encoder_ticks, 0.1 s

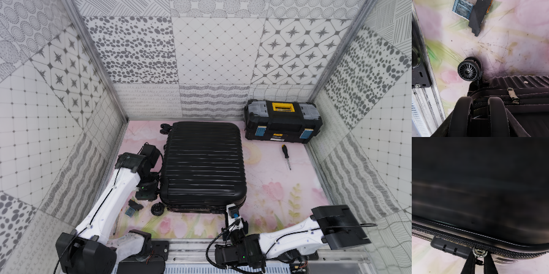R joints 98 86 36 -23 67 71, 119 -40 97, 89 23 -40, 25 -97 0, 8. L joints -14 69 66 -85 -2 -102, 180 268 166, 1 1 -100, 100 -3 1, 45. Camera -106 62 887, 62 -1 -78, -1 -100 1
3160,3024,2462,1784,2806,2858,8,1888,2833,2799,1082,2023,892,45

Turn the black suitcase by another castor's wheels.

3178,2995,2432,1758,2828,2877,0,1889,2839,2795,1081,2017,892,0
